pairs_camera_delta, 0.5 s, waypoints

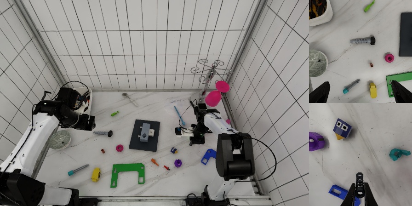R 205 208 896, -17 64 75, 11 -75 66, 14. L -335 104 784, 5 35 93, 99 10 -8, 94. Camera 893, -1 -65 -76

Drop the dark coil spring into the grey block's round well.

R: position x=+0 y=-7 z=-3 rotation rx=+1.0 ry=-0.1 rz=+0.0 grip=-14 | L: position x=+0 y=+0 z=+0 rotation rx=+0.1 ry=+0.0 rz=+0.0
